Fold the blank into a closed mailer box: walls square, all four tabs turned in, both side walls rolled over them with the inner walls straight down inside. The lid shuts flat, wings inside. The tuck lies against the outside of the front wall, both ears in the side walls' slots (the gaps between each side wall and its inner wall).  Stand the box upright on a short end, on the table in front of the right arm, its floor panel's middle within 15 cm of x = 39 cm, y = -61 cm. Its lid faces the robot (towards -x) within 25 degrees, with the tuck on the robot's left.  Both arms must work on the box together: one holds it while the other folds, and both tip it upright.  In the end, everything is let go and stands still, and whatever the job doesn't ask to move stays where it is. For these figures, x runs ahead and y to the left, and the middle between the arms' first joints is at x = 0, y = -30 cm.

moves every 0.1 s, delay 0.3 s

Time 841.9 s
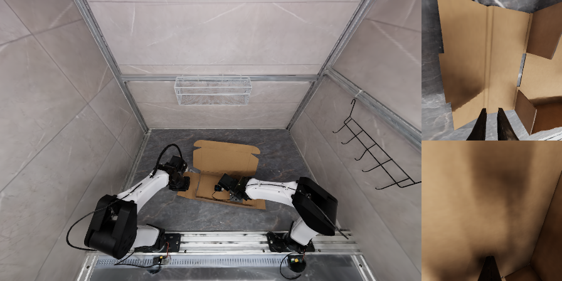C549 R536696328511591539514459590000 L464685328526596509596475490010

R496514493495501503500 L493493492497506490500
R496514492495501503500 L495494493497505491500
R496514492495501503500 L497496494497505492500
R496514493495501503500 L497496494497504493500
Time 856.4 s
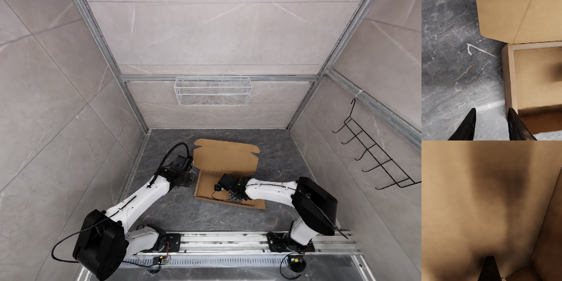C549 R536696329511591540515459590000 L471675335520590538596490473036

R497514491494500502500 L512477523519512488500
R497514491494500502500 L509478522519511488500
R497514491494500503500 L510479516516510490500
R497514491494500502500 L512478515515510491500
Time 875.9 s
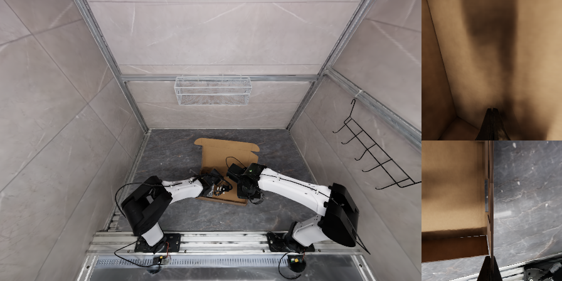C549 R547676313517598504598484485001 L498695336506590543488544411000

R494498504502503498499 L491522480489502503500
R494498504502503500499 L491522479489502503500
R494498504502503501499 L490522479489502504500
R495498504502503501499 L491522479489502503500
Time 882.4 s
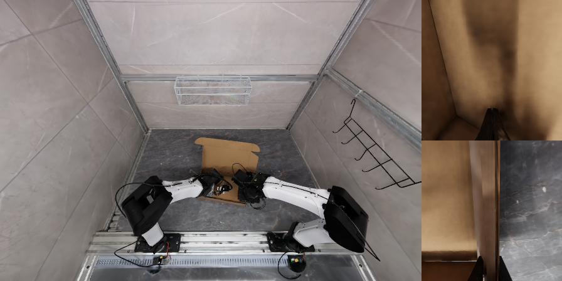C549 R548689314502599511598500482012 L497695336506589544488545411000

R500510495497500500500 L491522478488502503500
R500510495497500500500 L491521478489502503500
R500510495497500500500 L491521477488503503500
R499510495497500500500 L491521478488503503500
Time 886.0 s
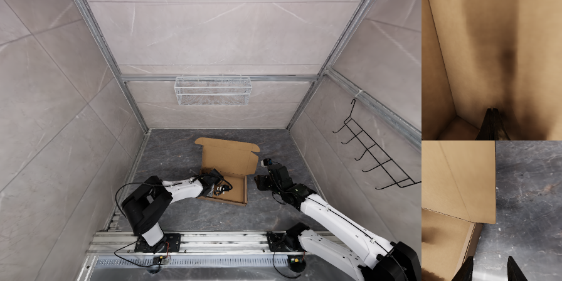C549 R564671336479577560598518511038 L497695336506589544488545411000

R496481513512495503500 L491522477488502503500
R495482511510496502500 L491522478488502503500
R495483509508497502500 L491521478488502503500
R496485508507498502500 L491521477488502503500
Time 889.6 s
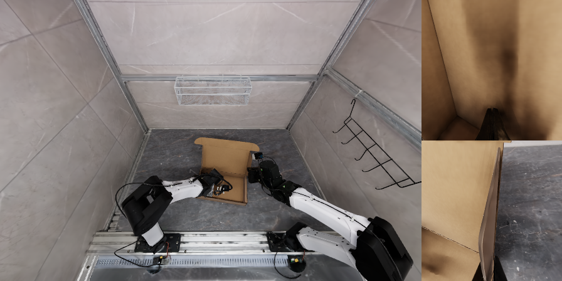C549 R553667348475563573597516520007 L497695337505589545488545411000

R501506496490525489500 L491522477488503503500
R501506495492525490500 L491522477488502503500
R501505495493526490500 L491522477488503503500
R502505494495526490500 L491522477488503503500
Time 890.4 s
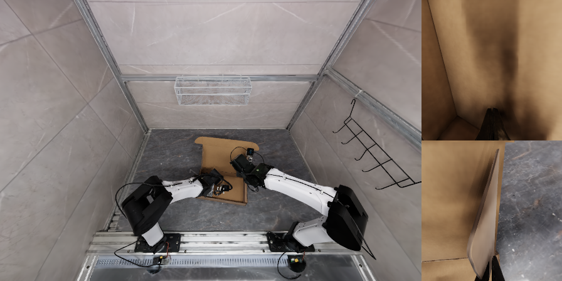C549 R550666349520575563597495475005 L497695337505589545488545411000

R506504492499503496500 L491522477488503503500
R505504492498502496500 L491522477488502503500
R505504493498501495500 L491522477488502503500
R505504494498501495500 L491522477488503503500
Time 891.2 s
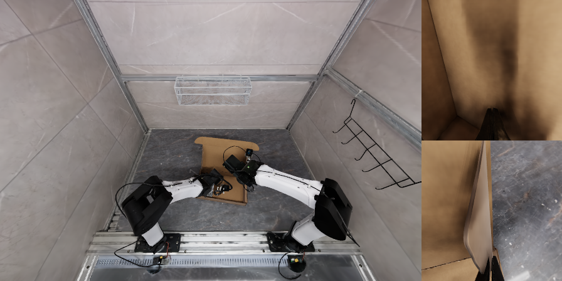C549 R549667347531574560592491463004 L497695337505589545488545411000

L491522477488503503500
L491522477488503503500
L491522477488503503500
L491522477488503503500
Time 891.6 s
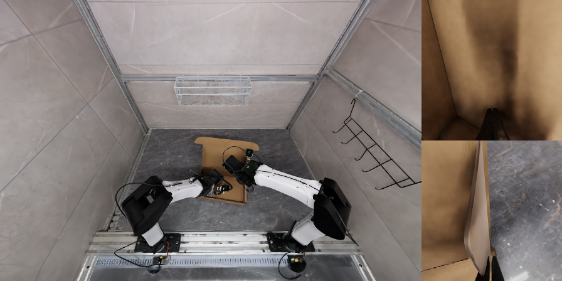C549 R550667347532574560592490462004 L497695337505589545488545411000

L491522477488502503500
L491522477488502503500
L491522477488503503500
L491522477488503503500
L491522477488503503500
L491522477488503503500
L491522477488503503500
L491522477488503503500
R500500500500500500519 L491522477488503503500
R500500500500500500519 L491522477488503503500
R500500500500500500510 L491522477488503503500
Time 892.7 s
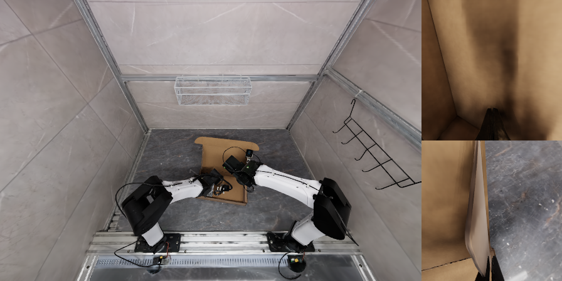C549 R550667347533574559592489462004 L497695337505589545488545411000

L491522477488502503500
L491522477488502503500
L491522477488503503500
R494494488500494503505 L491522477488503503500
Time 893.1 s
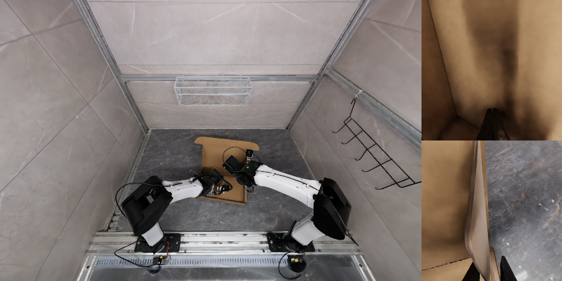C549 R550667347533574559592489462022 L497695337505589545488545411000

R489487475501488506505 L491522477488503503500
R489486477501489506500 L491522477488503503500
R496486486499488513495 L491522477488503503500
R506494495496487517495 L491521477488503503500
R514501496493484520491 L491522477488502503500
R514499499493482523494 L491522477488502503500
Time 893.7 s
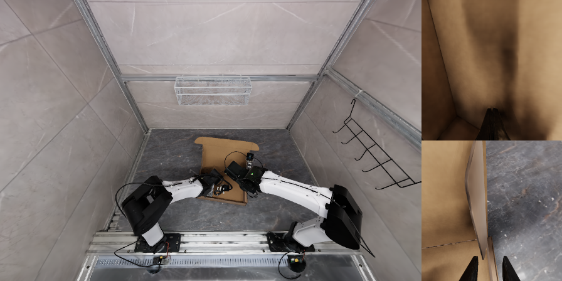C549 R549665341526574562595492470026 L497695337505589545488545411000

R506497501494480525491 L491522477488503503500
R502497501494477526494 L491522477488503503500
R501497500494476527493 L491522477488503503500
R500496499495475527500 L491522477488503503500
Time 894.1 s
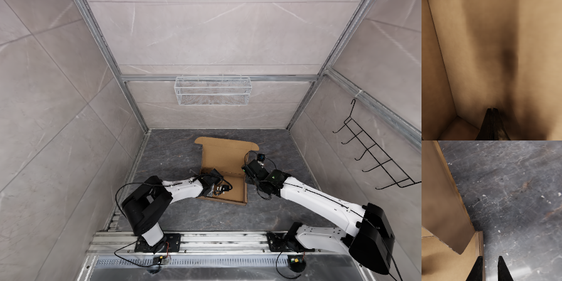C549 R559666338509581558597505477016 L497695337505589545488545411000

R498495499496474528491 L491522477488503503500
R496494500497473528495 L491522477488503503500
R491496510496477529500 L491522477488503503500
R486500519494480529500 L491522477488503503500
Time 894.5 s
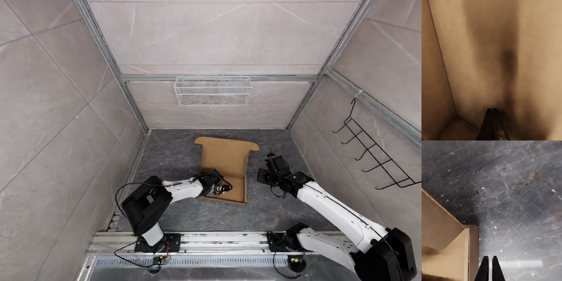C549 R567668338485585550596525486003 L497695337505589545488545411000

R483502527492482529500 L491522477488503503500
R484495533494485530500 L491522477488502503500
R487491535495487530500 L491522477488503503500
R489492533494489530500 L491522477488503503500
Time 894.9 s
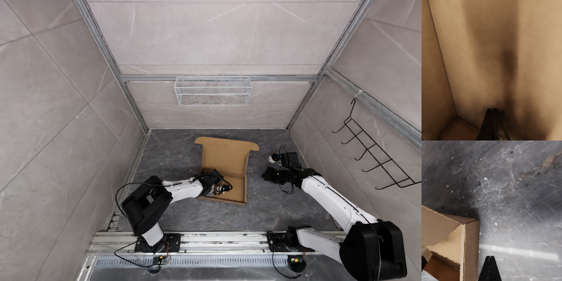C549 R571674340460585535589545492000 L497695337505589545488545411000

R486493530493490529500 L491522477488503503500
R484493527493491528500 L491522477488503503500
R470487520496493522500 L491522477488503503500
R459482515499496516500 L491522477488503503500
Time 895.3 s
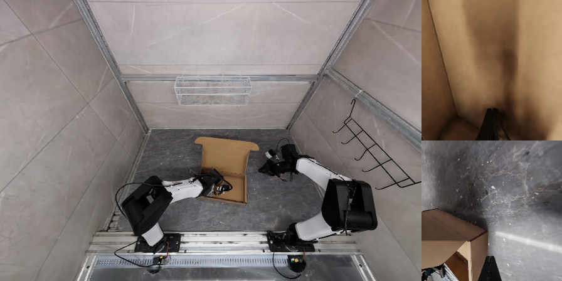C549 R570678351439577521577563490000 L497695337505589545488545411000

R463480509500498512500 L491522477488503503500
R457479512501498510500 L491522477488503503500
R457479517501500509500 L491522477488503503500
R464481518502501508500 L492522477488502503500
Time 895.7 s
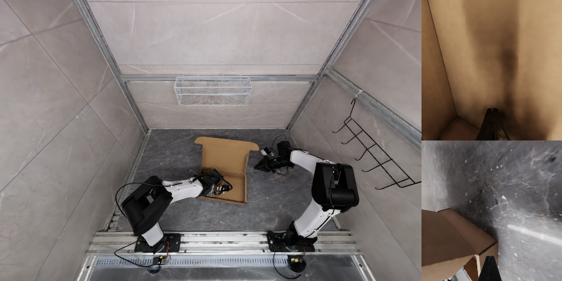C549 R564680356429569512568572487000 L497695337505589545488545411000

R469477508501501508500 L491522477488502503500
R475475498501502507500 L491522477488503503500
R480468484501501506500 L491522477488503503500
R482460472503500506500 L491522477488503503500
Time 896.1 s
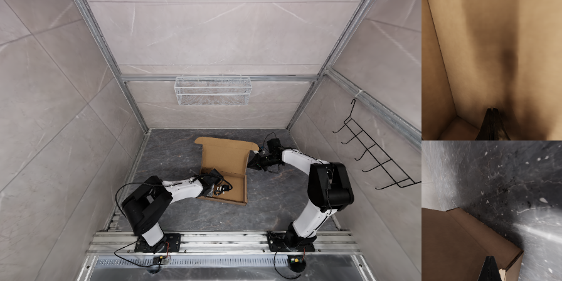C549 R552678357427567509566574487000 L497695337505589545488545411000

R483461470503498507500 L491522477488503503500
R484468474502498508500 L491522477488503503500
R488479481500498507500 L491522477488503503500
R490486484499498507500 L491522477488503503500
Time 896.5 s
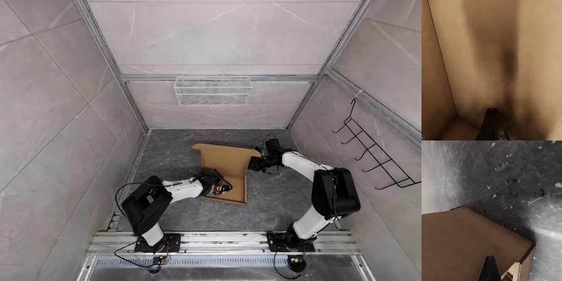C549 R549673352428568512567573485000 L497695337505589545488545411000

R490484487501498507500 L491522477488503503500
R490483488501498507500 L491522477488502503500
R490483489502498507500 L491522477488502503500
R490483490502497506500 L491522477488503503500
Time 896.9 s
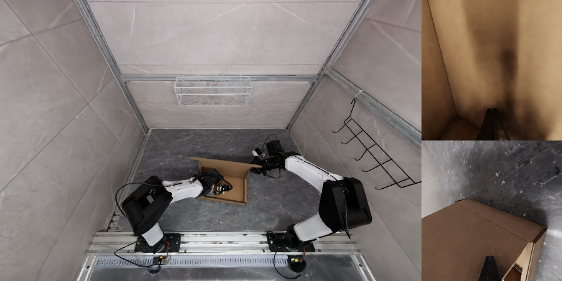C549 R547669347427568512566574485000 L497695337505589545488545411000

R491485491502497506500 L491522477488503503500
R492486494502497506500 L491522477488503503500
R493488495501498506500 L491522477488503503500
R493488496501498506500 L491522477488502503500
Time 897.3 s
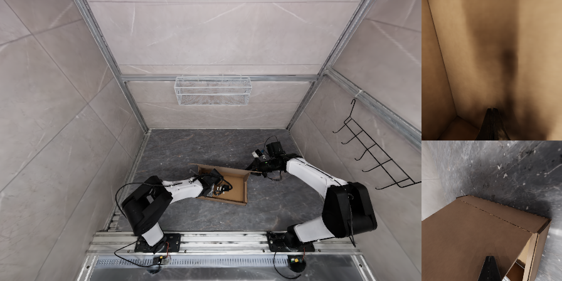C549 R547668344427567512565574485000 L497695337505589545488545411000

R493488496501498506500 L491522477488503503500
R493487496502498506500 L491522477488503503500
R493488497502498506500 L491522477488503503500
R494491498502498504500 L491522477488502503500
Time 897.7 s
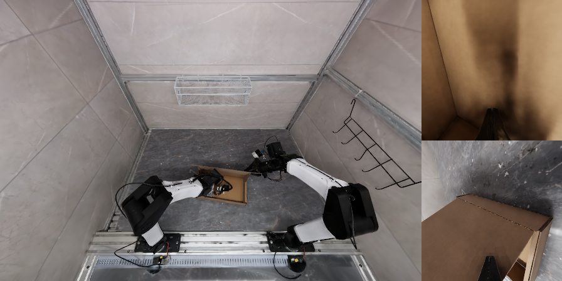C549 R546668343427567512565574484000 L497695337505589545488545411000

R496495500501498503500 L491522477488502503500
R498498501 L491522477488503503500
L491522477488503503500
L491522477488503503500
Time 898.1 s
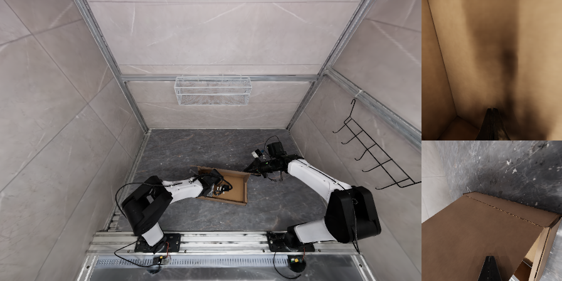C549 R545665342424564511562577486000 L497695337505589545488545411000

L491522477488503503500
L491522477488503503500
L491522477488502503500
L491521477488503503500
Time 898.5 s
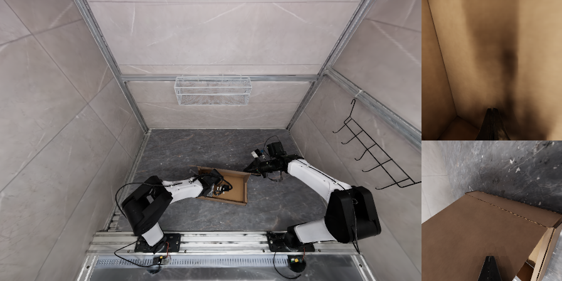C549 R545664342423563511561578487000 L497695337505589545488545411000

L491522477488503503500
L491522477488503503500
L491522477488503503500
L491522477488503503500
L491522477488502503500
L491522477488502503500
L491507474488503503500
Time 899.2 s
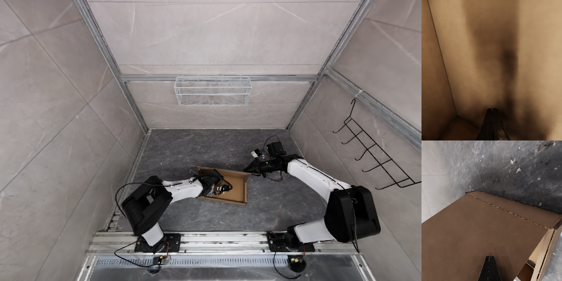C549 R544664342423563511561578487000 L497695337505589545488545411000

L490492470488503503500
L490478467488502503500
L491475471490502502500
L496463480494501500500
L499455486497500498500
L501448486498500497500
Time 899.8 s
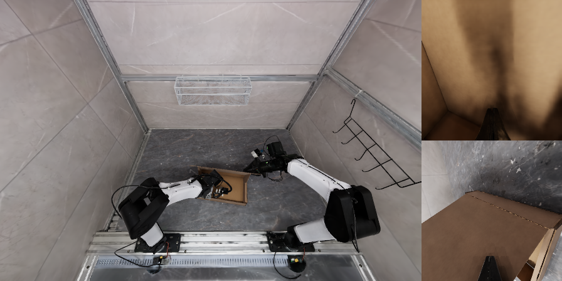C549 R544664342423563511561578487000 L495693331502593538484537409000

L500455487499499497500
R498503488500501498500 L494468475
R496505475500501496500 L487480463
R496506469499501496500 L485486462
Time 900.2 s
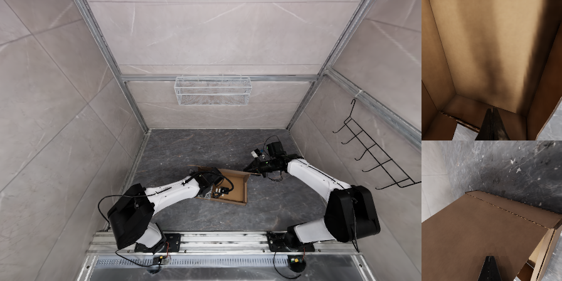C549 R544664342423563511562578487000 L495682328502593536483536408000

R496511467498501490500 L481489460
R497518471498502485500 L480490460
R498523474496503483500 L481491463
R502528475495504481500 L481490465
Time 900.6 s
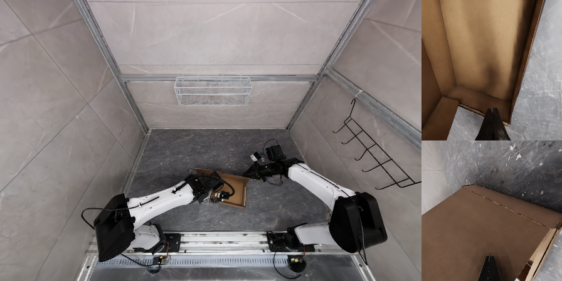C549 R543665336425565510564576489000 L493675318505594535482535408000

R505527481495505481500 L481491469500496500500
R506526483496505482500 L481493471500496501500
R507524485496505484500 L482494475500496501500
R508524488496505486500 L485496485500496501500
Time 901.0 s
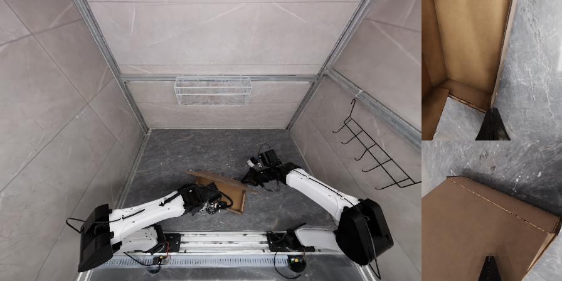C549 R540670329435575507575566489000 L490673307505594534482535408000

R508523491496505488500 L488498493500496500500
R508523493496504489500 L490498498500497500500
R508523493496504490500 L492498499
R507521493496503490500 L494497499
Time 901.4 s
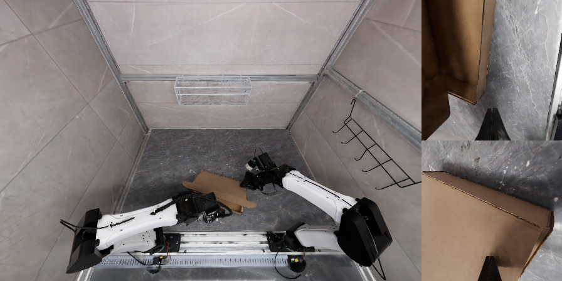C549 R540674326445583507582556488000 L487671300505594534482534408000

R506519492497503491500 L495497499
R506519493497503491500 L496498499
R506516494497503492500 L496499500
R506513495498503494500 L498500500
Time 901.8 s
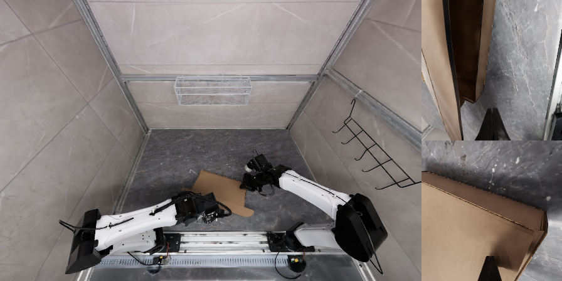C549 R540679325451587506586549487000 L486671300504594534483534407000

R506510495498503496500
R506508495499503497500
R505507495498503497500
R505507495498503497500
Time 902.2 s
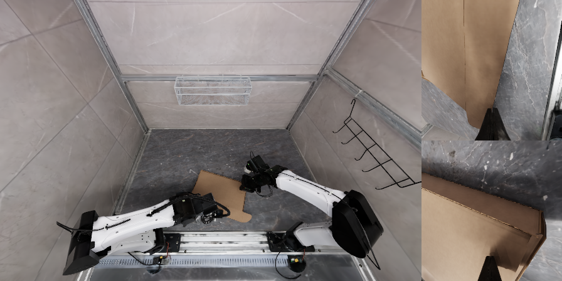C549 R540681324456590505588545486000 L485671299504594534484534407000

R504505496499502498500
R503504497
R502502498
hold
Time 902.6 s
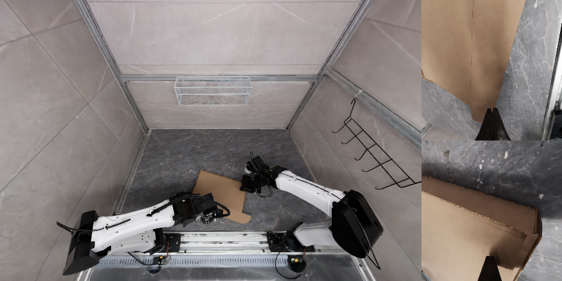C549 R541682324457590505589543484000 L485671299504594534484534407000

R499498501
R499497501
R499497501
R499498501
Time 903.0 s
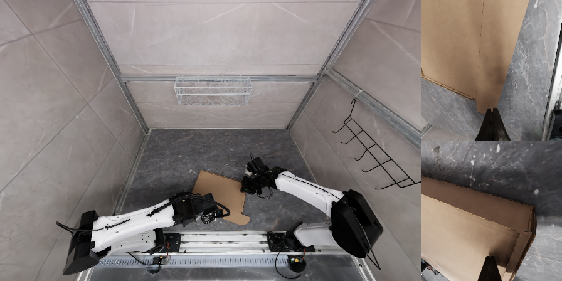C549 R542684323459591504589541483000 L485671299504594534484534407000

R499498501
hold
hold
R499486495500501498500 L497501502499493498500
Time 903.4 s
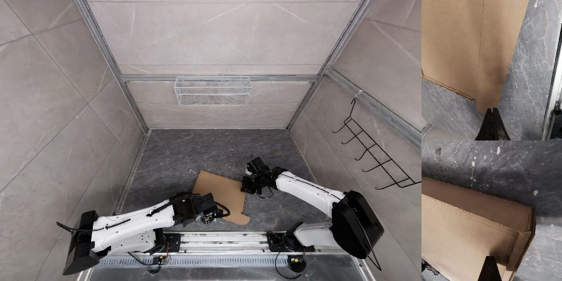C549 R542683323459591505589542483000 L485671299504594534484534407000

R499472489499502496500 L494501504497487496500
R500469488499502496500 L494501505497485496500
R502476479498504492500 L493502504496484495500
R506491465495506487500 L494502502495483494500
R508500457493507484500 L493502501494483494500
